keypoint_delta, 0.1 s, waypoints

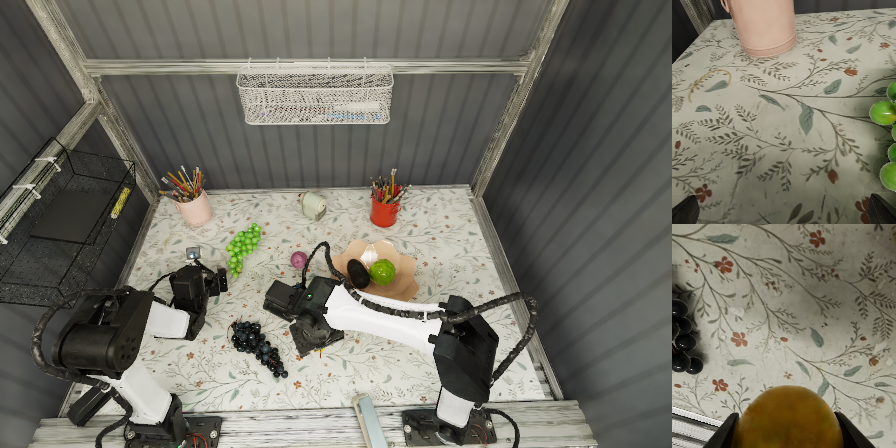R -51 773 287, -4 99 12, 91 -1 41, 53. L -395 836 513, -26 44 86, 97 14 22, 97. Camera 878, -1 77 63, 100 1 0

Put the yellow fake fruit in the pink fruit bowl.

R502500503502500499494501495 L500500500500499500500499500
